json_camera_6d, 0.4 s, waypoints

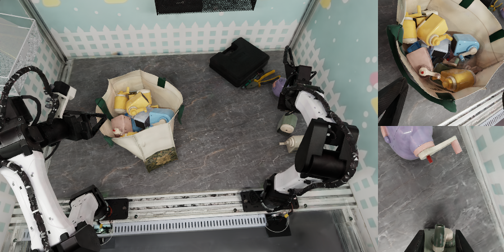R 408 -79 928, 32 8 94, 93 17 -33, 32. L -278 -26 665, 52 -34 78, 85 10 -52, 92. Camera 873, 0 -49 -87
{"right": {"position": [0.408, -0.079, 0.928], "rotation": [0.188, -0.982, 0.020, 0.927, 0.171, -0.334], "gripper": 0.032}, "left": {"position": [-0.278, -0.026, 0.665], "rotation": [-0.105, -0.934, -0.341, 0.846, 0.096, -0.525], "gripper": 0.092}}

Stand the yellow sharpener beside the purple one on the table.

{"right": {"position": [0.389, -0.098, 0.846], "rotation": [0.190, -0.982, 0.013, 0.929, 0.175, -0.326], "gripper": 0.033}, "left": {"position": [-0.278, -0.026, 0.665], "rotation": [-0.105, -0.934, -0.340, 0.846, 0.096, -0.524], "gripper": 0.093}}
